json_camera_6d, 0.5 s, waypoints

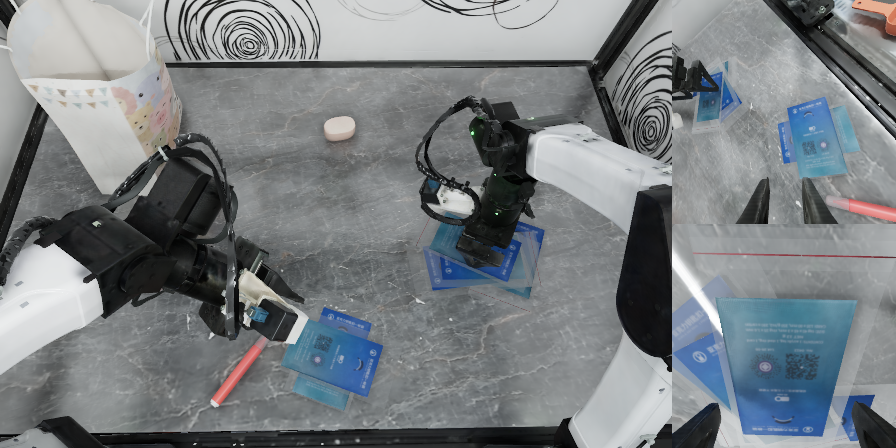R 239 22 762, 3 50 87, 44 -78 43, 91. L -58 100 570, 71 41 57, -46 89 -6, 24. Camera 721, 1 -47 -88
{"right": {"position": [0.239, 0.022, 0.762], "rotation": [-0.896, -0.374, 0.241, 0.444, -0.784, 0.433], "gripper": 0.091}, "left": {"position": [-0.058, 0.100, 0.570], "rotation": [0.532, 0.216, -0.819, -0.457, 0.888, -0.062], "gripper": 0.024}}

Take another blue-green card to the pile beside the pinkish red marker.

{"right": {"position": [0.237, 0.030, 0.780], "rotation": [-0.879, -0.403, 0.253, 0.475, -0.774, 0.419], "gripper": 0.092}, "left": {"position": [-0.057, 0.100, 0.570], "rotation": [0.532, 0.216, -0.819, -0.456, 0.888, -0.062], "gripper": 0.024}}
